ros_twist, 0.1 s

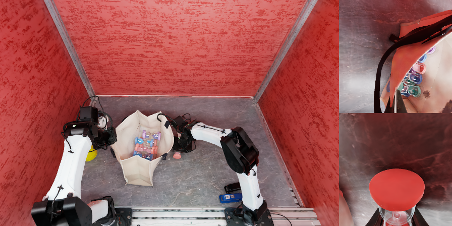R 322 -2 18, 1 26 -96, -6 -96 -26, 35. L 278 294 206, 41 -24 -88, 20 -92 34, 2. Camera -120 58 888, 63 -2 -77, 0 -100 2

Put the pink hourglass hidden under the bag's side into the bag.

right_twist: {linear: {x: -0.009, y: -0.035, z: 0.146}, angular: {x: 0.04, y: -0.02, z: 0.06}}
right_gripper: {position: 0.030}
left_twist: {linear: {x: 0.000, y: 0.000, z: 0.000}, angular: {x: 0.00, y: 0.00, z: 0.00}}
left_gripper: {position: 0.000}
